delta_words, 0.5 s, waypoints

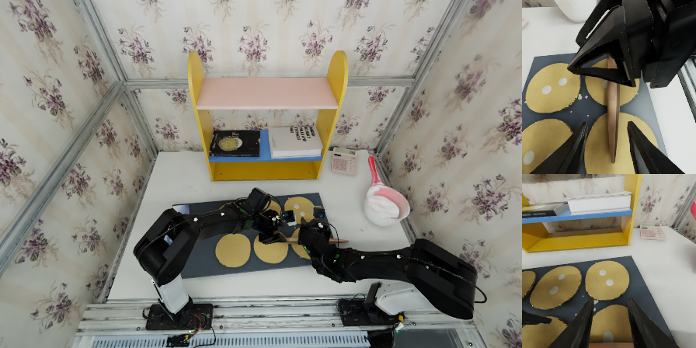R 180 767 433, -1 34 94, 100 6 -1, 42. L 81 790 398, 72 69 5, 2 4 -100, 51. Camera 874, 0 76 65, 100 -1 0

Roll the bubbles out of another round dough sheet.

R right 6 down 84 near 33 tipnear 9 ccw 7 tipright 11 close 1 L left 8 down 15 away 26 tipnear 3 cw 3 tipleft 1 open 1
